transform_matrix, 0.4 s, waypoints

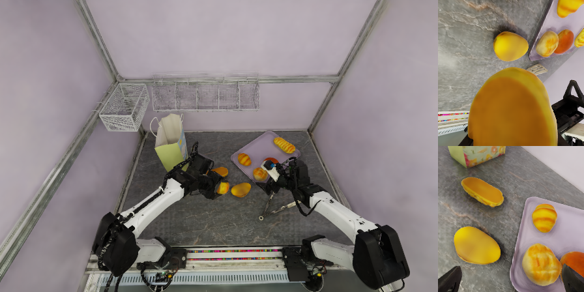R 312 -149 155, 58 62 -54, 78 -62 13, 97. L 243 50 182, 20 -63 -75, 69 -45 56, 58. Camera -114 68 900, 64 -1 -77, -2 -100 0
right matrix: 0.247 0.777 0.579 0.312 0.493 -0.615 0.615 -0.149 0.834 0.134 -0.535 0.155; gripper: 0.097
left matrix: 0.693 0.693 0.197 0.243 0.630 -0.451 -0.632 0.050 -0.349 0.562 -0.750 0.182; gripper: 0.058

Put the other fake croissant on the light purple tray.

right matrix: -0.141 0.847 0.512 0.293 0.388 -0.429 0.816 -0.128 0.911 0.314 -0.268 0.201
left matrix: 0.748 0.664 0.000 0.243 0.319 -0.360 -0.877 0.007 -0.582 0.656 -0.481 0.245; gripper: 0.028
